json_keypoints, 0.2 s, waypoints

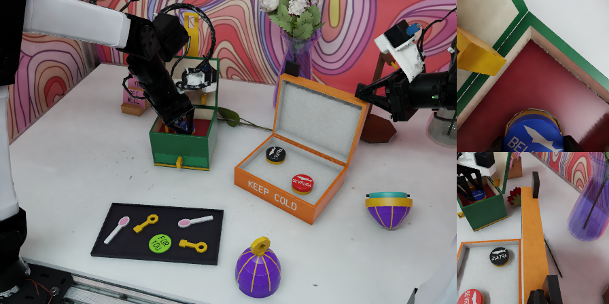R 402 -215 205, 40 81 -42, 90 -45 0, 0. L 386 141 81, 25 -24 -94, -69 -72 0, 41. Camera -243 -130 566, 74 20 -64, 26 -97 0
{"right": {"points": [353.2, -312.3, 255.1, 392.8, -210.0, 205.3, 410.7, -219.0, 205.2]}, "left": {"points": [356.2, 169.8, 193.2, 365.2, 119.1, 80.6, 407.3, 163.2, 80.7]}}

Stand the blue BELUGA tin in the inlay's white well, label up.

{"right": {"points": [352.8, -311.9, 255.8, 392.6, -209.8, 206.0, 410.4, -218.7, 205.8]}, "left": {"points": [357.3, 168.5, 193.5, 360.9, 114.1, 80.4, 411.7, 167.8, 80.4]}}
